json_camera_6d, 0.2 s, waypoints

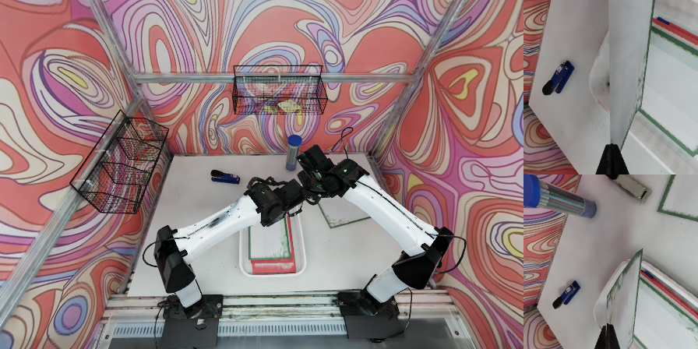R 160 28 756, -7 6 100, 48 88 -2, 1. L 12 109 750, -9 7 99, 48 88 -1, 1. Camera 882, 0 -64 -77
{"right": {"position": [0.160, 0.028, 0.756], "rotation": [0.875, -0.477, 0.086, 0.480, 0.877, -0.018], "gripper": 0.001}, "left": {"position": [0.012, 0.109, 0.750], "rotation": [0.872, -0.476, 0.114, 0.480, 0.877, -0.012], "gripper": 0.001}}

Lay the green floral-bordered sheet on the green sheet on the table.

{"right": {"position": [0.158, 0.030, 0.763], "rotation": [0.868, -0.488, 0.088, 0.492, 0.870, -0.028], "gripper": 0.000}, "left": {"position": [0.014, 0.110, 0.751], "rotation": [0.873, -0.475, 0.112, 0.480, 0.877, -0.015], "gripper": 0.000}}
